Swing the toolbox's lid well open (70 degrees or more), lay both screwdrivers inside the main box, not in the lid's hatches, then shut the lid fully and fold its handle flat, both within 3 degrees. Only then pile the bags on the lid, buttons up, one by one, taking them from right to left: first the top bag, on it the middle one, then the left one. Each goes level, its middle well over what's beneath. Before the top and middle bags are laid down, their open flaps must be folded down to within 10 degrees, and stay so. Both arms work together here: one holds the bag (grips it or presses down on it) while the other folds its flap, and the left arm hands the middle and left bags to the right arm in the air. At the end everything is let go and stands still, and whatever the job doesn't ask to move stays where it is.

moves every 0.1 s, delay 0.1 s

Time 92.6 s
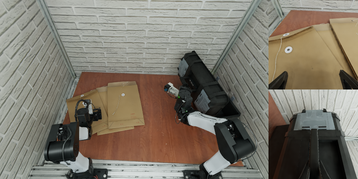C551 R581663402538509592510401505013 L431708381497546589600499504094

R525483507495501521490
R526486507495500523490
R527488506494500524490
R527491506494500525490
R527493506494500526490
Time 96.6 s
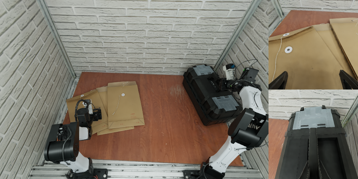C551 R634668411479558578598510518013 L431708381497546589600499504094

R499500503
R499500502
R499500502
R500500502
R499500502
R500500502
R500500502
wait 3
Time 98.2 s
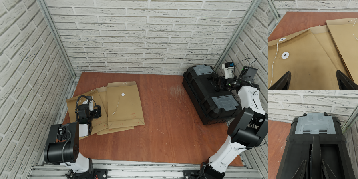C551 R632665414479554581597505523029 L434704386501548588600501498080

R515501494492505486500 L532488514487520505491
R521503493491506486500 L535492513485521505487
R525509491490506487500 L536495513484522505491
R526517490488506488500 L537503514483523505490
R527521489487506488500 L538512512481524506494
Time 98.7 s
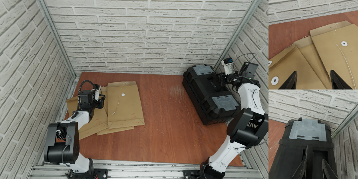C551 R635659417489554583596485522030 L445693396517555581597506475059

R528521489487507487500 L538518511480524506494
R528518488488507487500 L539518510481525506500
R527520488489507489500 L538520510482525506500
R527524488489507492500 L537522509482525505500
R527528489489506494500 L536524508483524505500
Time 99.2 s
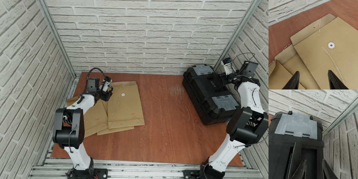C551 R640660418499557582593470522030 L458694407532570564586507449053

R526528490490506496500 L533524505484522504500
R523525489491506498500 L524520498486517503500
R522528487491506500500 L521517495487514502500
R520531487490506501500 L518515495488513502500
R519533486490506502500 L518513498490512502500
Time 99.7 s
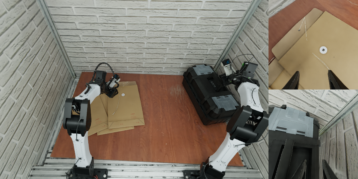C551 R644662419503557582591464522030 L467699413539579547573504432053

R518533486490506502500 L516514496491511501500
R516532485490506502500 L514514493491509500500
R515530485491506502500 L512513493491508500500
R514533485490506503500 L513511495492508500500
R511536485489506503500 L513510496493508500500
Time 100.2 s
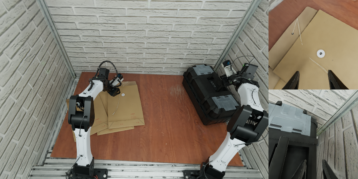C551 R647664420504556583591463520030 L471701415541582539567503425053

R509540484488505504500 L514511496493508500500
R507542483487505505500 L513511495493507500500
R505542483486505505500 L510510493493506499500
R502542482485504506500 L508509491493505499500
R501543482485504506500 L506508491494504498500
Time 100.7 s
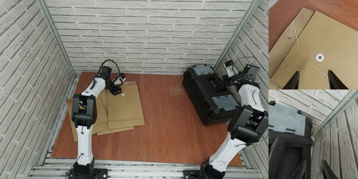C551 R650664420507553585590460518030 L473702417541584535562502422053

R501543482485504506500 L506508492495503498500
R500542482484504506500 L506508492495503498500
R499543482484504507500 L505507494496502499500
R499543482484504507500 L504505496497502499500
R499543482484504507500 L503501498
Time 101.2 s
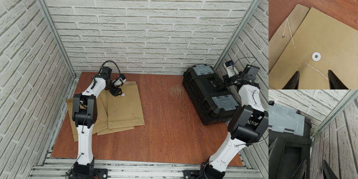C551 R650664420508552585590460517030 L474704415543585530561498420053

R498542482484503507500
R497542482484503507500
R497542482484503507500
R497542482484503507500
R497527482484503507495
R497511482484503507495
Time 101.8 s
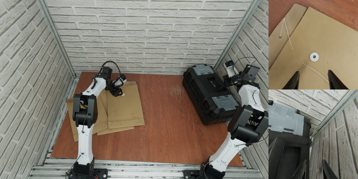C551 R651664420508552585590459517029 L475704414544585529560496420053

R497494482484503507490
R499474485487503505493
R495471483490508506491
R490479479490514509494
R482501476488520514494
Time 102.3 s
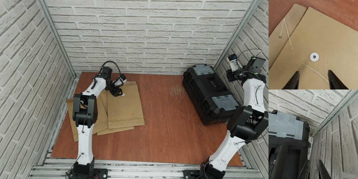C551 R649654420507556582591463518015 L475704414544585529560496420053

R480504473489525515500
R481496472492529515500
R483491469494531514500
R486488469496533514500
R487491468495533514500
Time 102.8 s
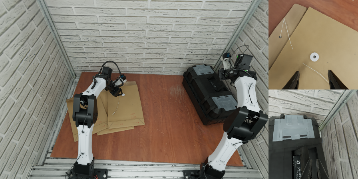C551 R638656418514564575598478500011 L475704414544585529560496420053

R489495469495534514495
R491498470494534513495
R498505473495534513494
R504509476496534512500
R513514481496532510500
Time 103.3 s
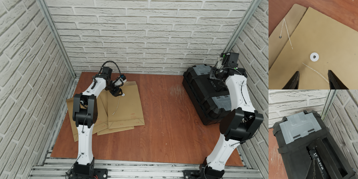C551 R628657415525570567595494471000 L475704414544585529560496420053

R517519484496529509500
R523520487495522506500
R527518488495516503500
R531514488495511501500
R535512489495509500500
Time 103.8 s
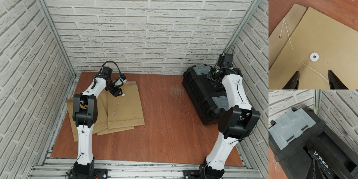C551 R630663414532573561587502451000 L475704414544585529560496420053

R537514490496508500500
R534516492496506500500
R528517493497504500500
R525520492496503499500
R521520491495503499500
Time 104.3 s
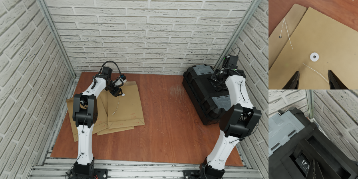C551 R639667415534573560585503448000 L475704414544585529560496420053

R518519491495504499500
R516517490495504500500
R515518489495504500500
R515515488495504500500
R515516488495504500500
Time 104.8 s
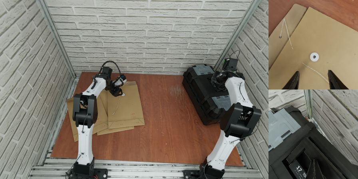C551 R641671415534572560585503448000 L475704414544585529560496420053

R514515488495504500500
R514515488495504500500
R514515488495504500500
R514512488495504500500
R513510487495504500500
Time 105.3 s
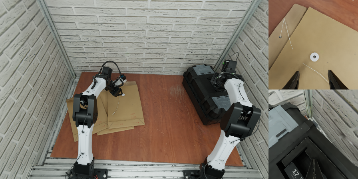C551 R641675416534572560585503448000 L475704414544585529560496420053

R513508487495504500500
R512509487494504500500
R513508486494504500500
R513508486494504500500
R511508487494504500500
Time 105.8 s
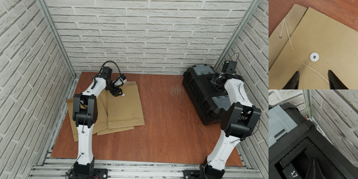C551 R642675416534572560585503448000 L475704414544585529560497420053

R508507489495503500500
R504507491495502500500
R503507491495502500500
R503507492495502500500
R502506493496502500500
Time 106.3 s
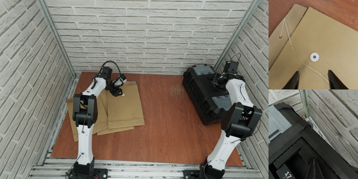C551 R644675414535573559584502446000 L475704414544585529560497420053

R500506495497501500500
R499506497
R499505498
R497496494498500501514 L505509503
R494487490498500501509 L510519506
R490479485499500501510 L513528507
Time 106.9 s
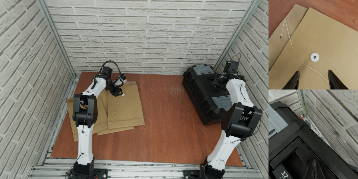C551 R646675413537574556583500445007 L475704415544585530560497420053

R485471485 L515536507499501500500
R486471488 L510530504
R485467489504498500500 L505525501
R487462492507498500500 L502520500
R487458493509498499500 L501520498
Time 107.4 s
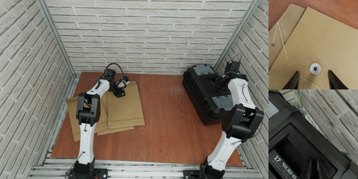C551 R644675405536580548583496444013 L479711418544584531558499419053

R489457498511498499500 L501522495496499500500
R490458500513498498500 L501524494495499500500
R491462501512498498500 L500524493495499500500
R491464501512498498500 L500523493495500500500
R491462503512498498500 L500523493496500500500
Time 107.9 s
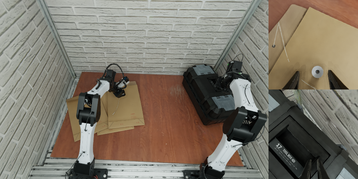C551 R643672400536581546583495444013 L479713419545584532558500419053

R491462503513498498500 L500523493496500500500
R491462503513498498500 L500523493496500500500
R492463504513498498500 L501521493496500500500
R492465506513498498500 L501519493496500500500
R493468508512498498500 L500518493495500500500
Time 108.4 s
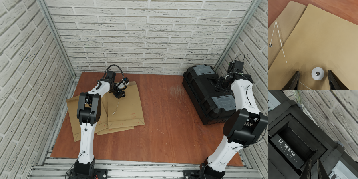C551 R642670398536581546583495444013 L479715419545584532558500419053

R493469509512498498500 L500517492495500500500
R493469510512498498500 L500517492495500500500
R494469510513498498500 L500514493496500500500
R494470510512498498500 L501509495
R495477511510498499500 L501506495
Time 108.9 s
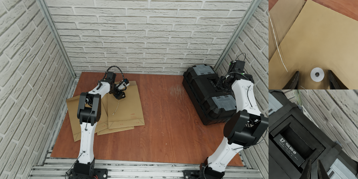C551 R641666397537579549583496444013 L479718418544584531558499419052

R495488510507498500500 L501506496
R497497509504499501500 L501506496
R499500506 L500505496
R500501503 L500505496
R500502501 L501505496
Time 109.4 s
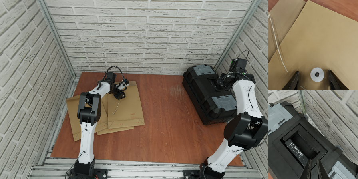C551 R640661400537575556583500445013 L479718418544584531558499419052

R500503501 L500505496
R501503500 L500505496
R501503500 L500505496
R501503500 L500504496
R501502500 L500504496
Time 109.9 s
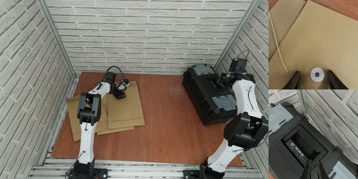C551 R640661400536574556583501445013 L479718418544584531558499419052

R501502500 L500504496
R500502500 L500504496
R501502500 L500504496
R501502500 L500504496
R501502500 L500504496
R501502500 L500504496
L500504496
L500504496
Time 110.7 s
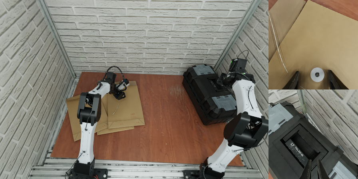C551 R640662400536575556583501445013 L479718418545584531558499419052

L500504496
L500504496
L500504496498500500460
L500504496498500500460
L500504496498500501466
L497504497498499502478
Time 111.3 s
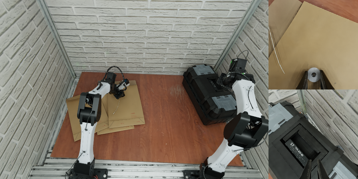C551 R640662400536575556583501445013 L480718418546583531558498418023

L497504497498499502478
L497504497498499502478
L497504497
L497503497
L497503498
L498503498
L498503497
L498503497
L498503497
L498503497
R486499494500497497500 L500491498499495501490
R472498488499493494500 L502479499499490501490
R470498486499493493500 L502476499499489501490
R466489484502491491500 L502470499500487501490
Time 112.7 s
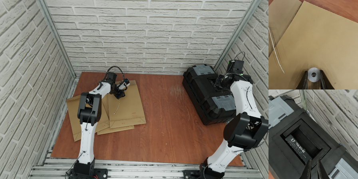C551 R636665398535577554585498448013 L481718418545584531561497421023

R468483483504491489500 L502464499502485500490
R465485479504490488500 L502458500503482500490
R473487485504492490500 L499458503505485500490
R474489485504492489500 L499457506507484500490
R474493484504492488500 L499456507508483500490
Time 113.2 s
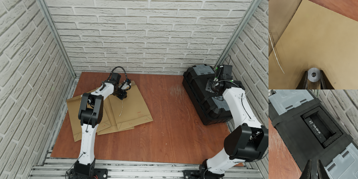C551 R621663392534574559591490460013 L484717414538587531572493431023

R466496479503490487500 L500454508509481500490
R473493484504492490500 L500455511511484499490
R476492484505492490500 L500453513512484499490
R475495483505492489500 L500451513513482498490
R468500479504489487500 L502448514513480498490
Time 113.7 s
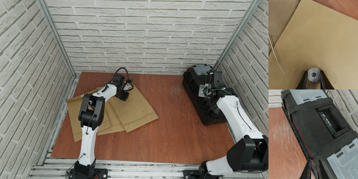C551 R609664386534570563594480472013 L485716410529590533583494445023

R476497485505491490500 L502448516514485498490
R479496486506492490500 L503446517515484497490
R477498485506492489500 L503444516515483497490
R470502481505489487500 L504441515515481497490
R466504480505487487500 L507439515516480496490
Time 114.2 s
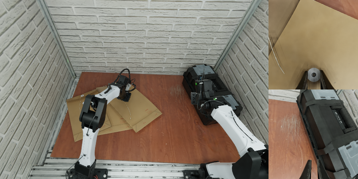C551 R595666379531565569594469486013 L486715408518591537592497461023

R469505481506488487500 L508437515517479496490
R472505482507490488500 L507435516517479495490
R471506483507489488500 L508432517518478495490
R471506484508489488500 L509430519519478495490
R483501490507493491500 L507431522519483494490
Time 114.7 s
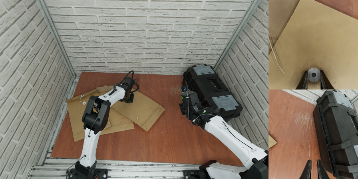C551 R580671372525560576590456505013 L489714404504592538598503483023

R485500492507494492500 L508432523519485494490
R481502492507493492500 L508434522519483494490
R472508487507489490500 L510433520519481494490
R470510486506488490500 L512436518518481494490
R470510489507489490500 L512442516517480494490
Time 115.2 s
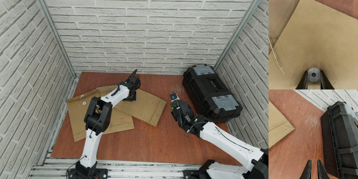C551 R568676367519555581582446517013 L491707404494591542600506502023

R469510491508489490500 L509447515515479495490
R469512493507489490500 L507454514514479496490
R468514493506489490500 L507457511513479496490
R467512495507489490500 L506458509513479496490
R465512495507488491500 L507456509513479496490
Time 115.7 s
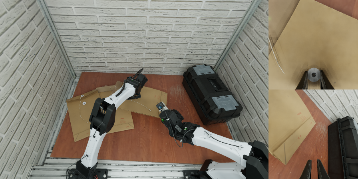C551 R553681364510550586571435529013 L494701403483589543597507525023

R464513496506488491500 L504459511513484496490
R464512497506488491500 L501463512512490496490
R462511498506488491500 L499467512511494496490
R474505499506492494500 L500466515512496495490
R473502501506492495500 L503466518513498495490
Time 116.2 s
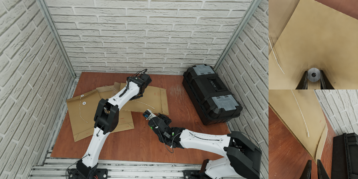C551 R537689362500547588555426540013 L495699401475588540592509538023

R468500502507491495500 L504465519513498495490
R459503502507489494500 L504467518512499495490
R467501501506491496500 L504474514510499495490
R466499503506491497500 L502484507506500497490
R463498504506490497500 L501488503504500498490
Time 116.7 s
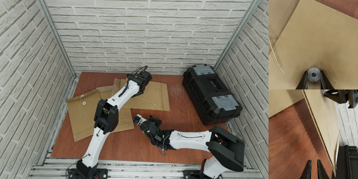C551 R525694362493545589541420544013 L496693405477585547592503540023

R455501504505488495500 L500489501503500498490
R464501501504490496500 L499491499
R464502502504490496500 L499494498
R461502503504489496500
R453505504504487495500 L499505499
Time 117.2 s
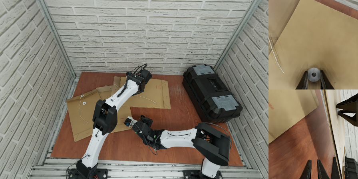C551 R511697364486543589530416545013 L496689405479583551592499540023

R463503501503489496500 L500506499
R463503501504489496500 L500505499
R461503503504489495500 L500503500
R453505505504488494500 L500504500
R463504502503490495500 L500504500
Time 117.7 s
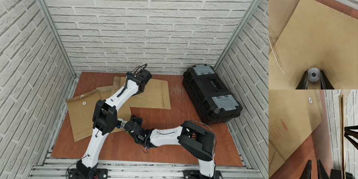C551 R496701366478542588517413546013 L496689405478584550592499540023

R464503503504491495500 L500503500
R462503505504491495500 L500503500
R455505507505490494500 L500503500
R467504503504492495500 L500503500
R468504504504492494500 L500503500
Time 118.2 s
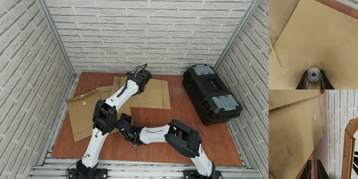C551 R481704370472541587506410544013 L496689405478584550592499540023

R465503506505492494500 L500503500
R463503508506493494500 L500503500
R463505510507494493500 L500503500
R464505512508496491500 L500503500
R473504509506497493500 L500503500
